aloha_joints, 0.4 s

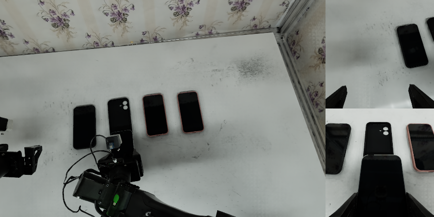R joints 63 129 92 -29 41 52, 321 93 53, 74 -1 -68, 1 -100 3, 71. L joints 15 83 58 -32 14 21, 357 354 133, 58 -11 -81, -18 -98 0, 92. Camera 174 -15 761, 37 -5 -93, -13 -99 0
[0.265, 1.445, 1.006, -0.552, 0.250, 0.363, 0.99, 1.095, 2.244, 1.613, -0.512, 0.714, 0.910, 0.77]

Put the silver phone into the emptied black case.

[0.265, 1.445, 1.006, -0.552, 0.250, 0.363, 1.00, 1.093, 2.240, 1.621, -0.482, 0.725, 0.914, 0.61]
